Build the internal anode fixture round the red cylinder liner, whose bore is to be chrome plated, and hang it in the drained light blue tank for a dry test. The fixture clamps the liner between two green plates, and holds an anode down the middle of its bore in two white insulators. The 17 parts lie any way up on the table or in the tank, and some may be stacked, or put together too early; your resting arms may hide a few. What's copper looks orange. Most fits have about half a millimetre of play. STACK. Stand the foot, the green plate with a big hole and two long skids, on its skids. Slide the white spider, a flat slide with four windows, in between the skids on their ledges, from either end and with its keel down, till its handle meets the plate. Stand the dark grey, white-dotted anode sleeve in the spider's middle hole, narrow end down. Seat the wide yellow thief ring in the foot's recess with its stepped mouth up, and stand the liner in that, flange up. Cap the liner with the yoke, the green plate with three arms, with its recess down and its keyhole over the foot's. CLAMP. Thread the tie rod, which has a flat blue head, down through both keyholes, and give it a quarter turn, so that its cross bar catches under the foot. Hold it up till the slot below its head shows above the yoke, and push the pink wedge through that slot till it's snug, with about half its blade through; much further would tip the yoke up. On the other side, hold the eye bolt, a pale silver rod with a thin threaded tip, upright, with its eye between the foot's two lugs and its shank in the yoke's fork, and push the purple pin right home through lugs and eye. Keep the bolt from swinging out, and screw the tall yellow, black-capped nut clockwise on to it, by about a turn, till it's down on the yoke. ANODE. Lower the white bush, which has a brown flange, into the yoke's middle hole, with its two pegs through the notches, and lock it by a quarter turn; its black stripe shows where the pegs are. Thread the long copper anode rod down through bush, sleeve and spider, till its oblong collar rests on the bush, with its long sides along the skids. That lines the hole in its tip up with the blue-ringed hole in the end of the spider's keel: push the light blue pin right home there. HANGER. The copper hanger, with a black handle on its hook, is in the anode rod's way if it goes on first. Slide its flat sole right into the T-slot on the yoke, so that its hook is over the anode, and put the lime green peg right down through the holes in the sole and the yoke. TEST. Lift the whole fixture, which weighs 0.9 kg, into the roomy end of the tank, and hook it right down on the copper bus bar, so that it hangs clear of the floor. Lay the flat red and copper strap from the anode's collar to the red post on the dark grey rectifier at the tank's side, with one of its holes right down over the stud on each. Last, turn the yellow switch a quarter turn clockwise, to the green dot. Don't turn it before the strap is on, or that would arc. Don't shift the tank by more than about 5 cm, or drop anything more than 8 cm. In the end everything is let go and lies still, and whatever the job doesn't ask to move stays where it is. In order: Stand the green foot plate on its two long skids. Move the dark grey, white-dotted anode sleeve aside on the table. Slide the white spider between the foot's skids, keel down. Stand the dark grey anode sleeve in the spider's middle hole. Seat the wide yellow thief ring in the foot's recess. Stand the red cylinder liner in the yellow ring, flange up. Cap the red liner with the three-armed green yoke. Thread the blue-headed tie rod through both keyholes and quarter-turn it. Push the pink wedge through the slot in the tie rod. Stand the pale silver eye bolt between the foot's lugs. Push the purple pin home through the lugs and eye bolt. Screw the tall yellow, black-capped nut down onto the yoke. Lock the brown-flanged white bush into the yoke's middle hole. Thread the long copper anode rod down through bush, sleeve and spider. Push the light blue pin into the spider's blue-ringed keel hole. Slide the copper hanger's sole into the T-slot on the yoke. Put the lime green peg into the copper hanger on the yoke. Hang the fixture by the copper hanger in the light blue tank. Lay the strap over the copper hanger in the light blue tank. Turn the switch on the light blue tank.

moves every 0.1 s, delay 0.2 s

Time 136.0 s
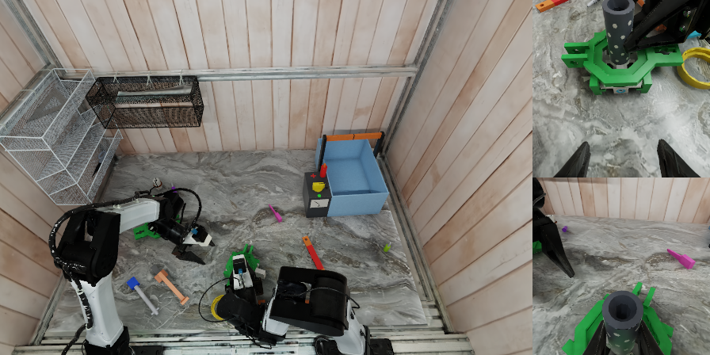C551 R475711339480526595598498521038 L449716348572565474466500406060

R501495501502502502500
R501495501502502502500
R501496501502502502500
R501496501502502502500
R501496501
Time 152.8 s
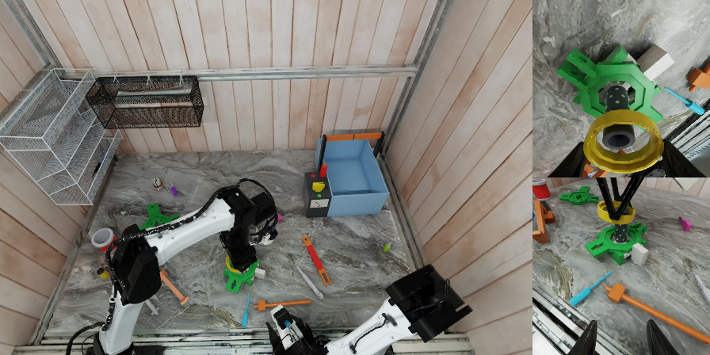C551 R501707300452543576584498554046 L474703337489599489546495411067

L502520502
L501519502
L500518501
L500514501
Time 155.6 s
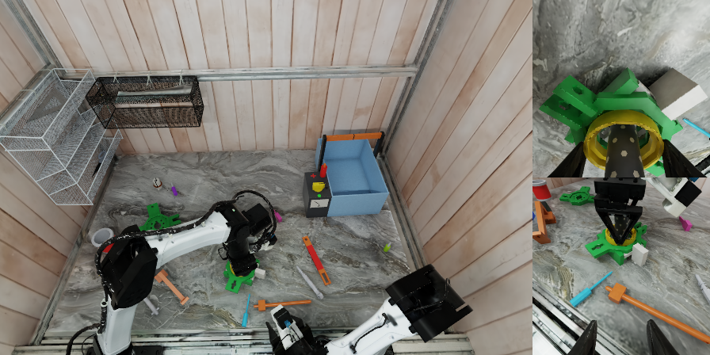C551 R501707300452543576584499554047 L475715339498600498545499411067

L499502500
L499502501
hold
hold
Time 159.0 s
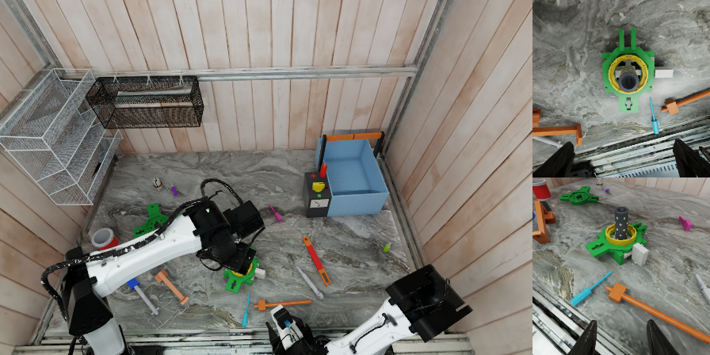C551 R501707300452543576584499554047 L471688330498599514596506474089

L462522545510444495500
L447515554509448497500
L439512553507454499500
L435508547505462500500
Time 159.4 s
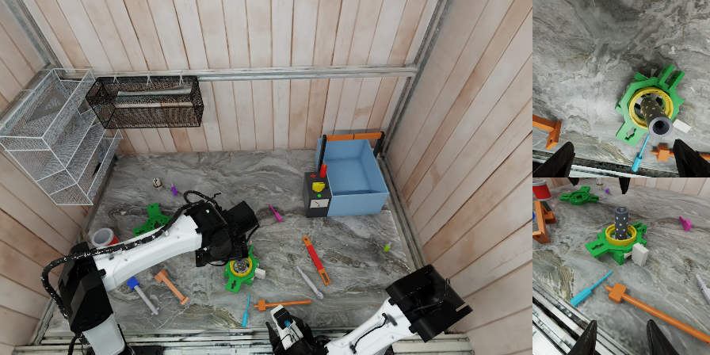C551 R501707300452543576584499554047 L463695340492598519596503529089

L432506541503468501500
L428506534502471502500
L426505529501474502500
L424505522500475502500
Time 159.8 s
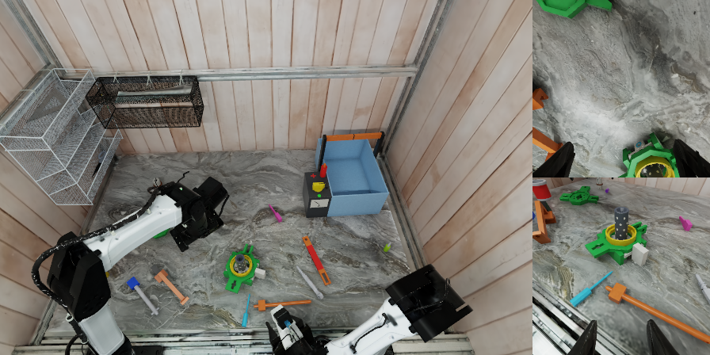C551 R501707300452543576584499554047 L442697356485597518575499566089

L423505517499475502500
L423505510499475502500
L423505505499476502500
L422505499499476502500
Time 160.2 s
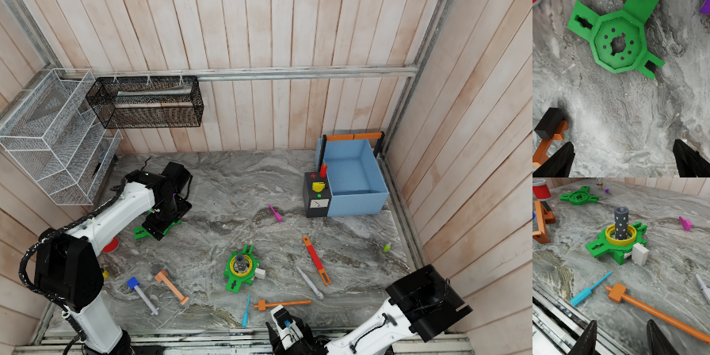C551 R501707300452543576584499554047 L417697365480597514552498586089

L422505494499476502500
L422506489498476502500
L424507484498477502500
L430510483498480502500
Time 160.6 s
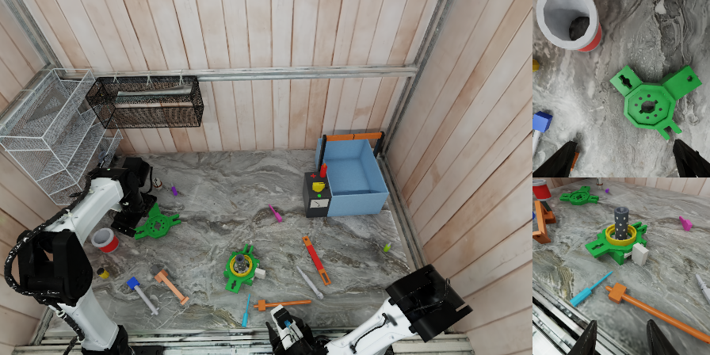C551 R501707300452543576584499554047 L391697366477597508525498597089

L436513484498482502500
L451519489498489501500
L463525494497494501500
L478527499497499501500
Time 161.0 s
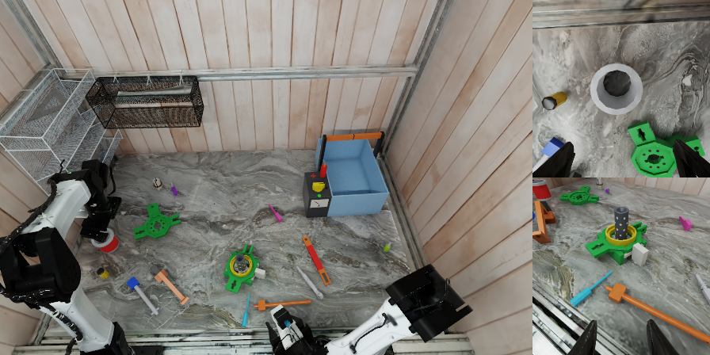C551 R501707300452543576584499554047 L368698362475597502500497600089

L486528500497501501500
L492521499498502501500
L494514498
L496509497
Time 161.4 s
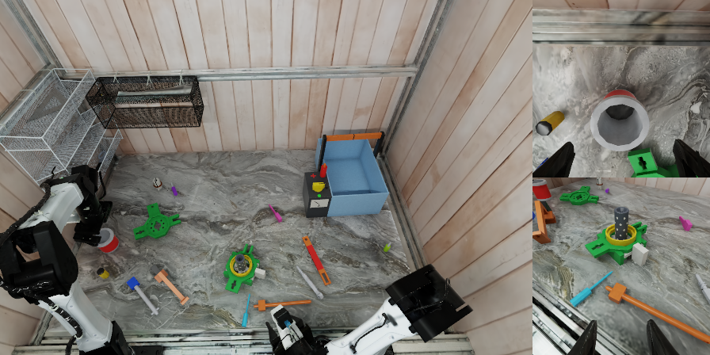C551 R501707300452543576584499554047 L361704362475597500495499600089

L496507496
L497508495
L497508494497501500500
L497506495
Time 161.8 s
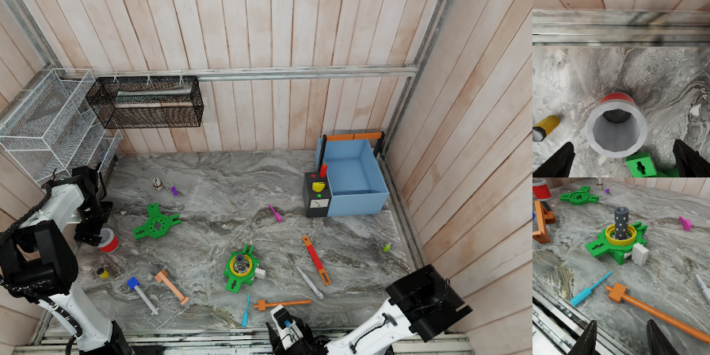C551 R501707300452543576584499554047 L361705362475597501496498600089

L498504497
L499503498
L500502499
hold
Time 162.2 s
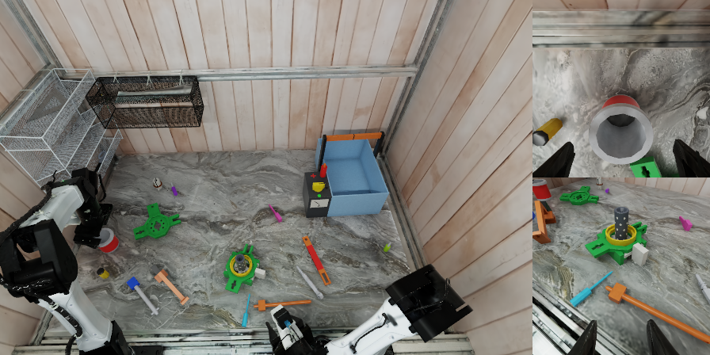C551 R501707300452543576584499554047 L360706361475597500497499600089

hold
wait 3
L499506500
L498512500500499501500
L498519500
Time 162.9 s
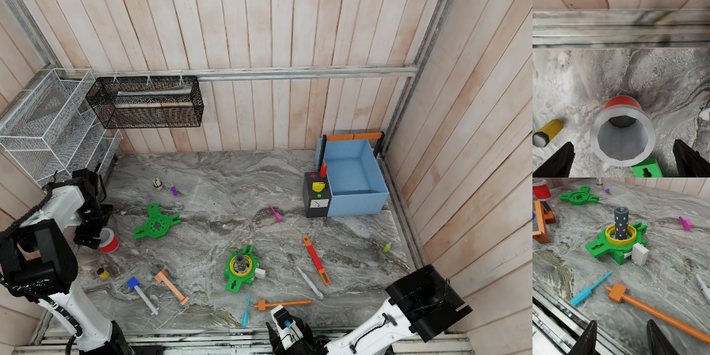C551 R501707300452543576584499554047 L360707361475597499497500600089

L498522501
L498518502
L498513504
L498507504
